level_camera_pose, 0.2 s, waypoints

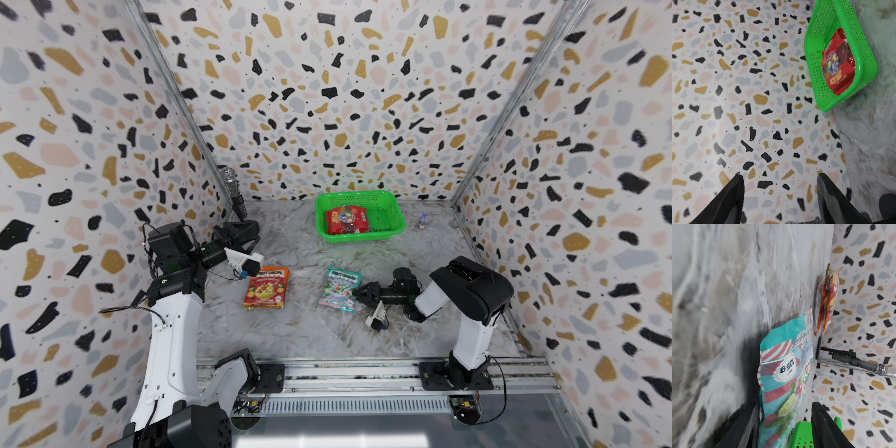R 89 761 296, -93 35 13, -35 -94 5, 36. L -214 464 356, 65 19 74, -11 98 -15, 52. Camera 791, 1 77 64, 100 -2 0
R522690324407535513465406505036 L447616339565519574489598485052

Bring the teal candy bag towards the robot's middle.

R522690324408537514464407506036 L447616339565519574489598485053
